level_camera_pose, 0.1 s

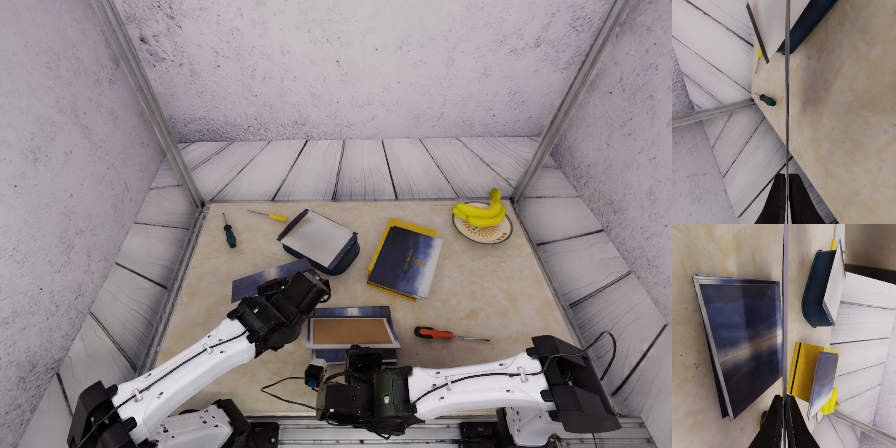R 30 737 279, -15 58 80, 4 -81 59, 1. L -155 681 401, -29 58 76, 21 82 -54, 1. Camera 880, -1 75 66, 100 2 0
R508684320485558580504419559001 L461670350471558576521582446001

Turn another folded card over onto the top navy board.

R509689321490554584500416554000 L460667350469555578519584449000
